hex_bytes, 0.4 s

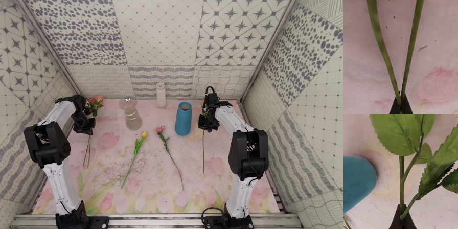R 184 715 487, -11 97 23, 97 15 -17, 4. L -463 749 474, 1 100 -3, 98 0 21, 4. Camera 800, 0 77 63, 100 -1 0

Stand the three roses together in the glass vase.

7FA7F3801800800800FFF8087FD773800800800FFF
